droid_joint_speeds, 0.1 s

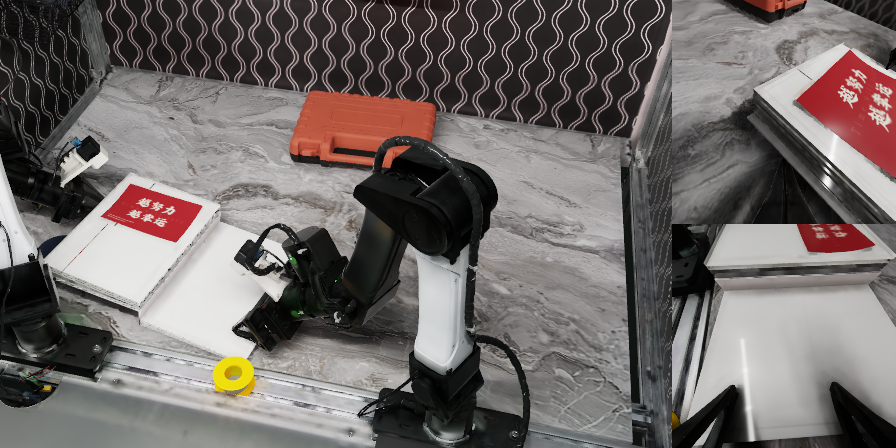R joints 61 96 18 39 -13 -10, 136 15 22, 18 78 -60, 97 -23 0, 93. L joints 35 116 56 -46 54 96, 293 344 24, 33 -75 -57, -84 -51 20, 0. Camera -569 -286 938, 70 17 -70, 23 -97 0

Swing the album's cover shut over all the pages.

[0.04, 0.10, 0.01, 0.01, 0.05, 0.02, 0.00, -0.07, -0.15, -0.15, 0.09, 0.06, -0.06, 1.00]
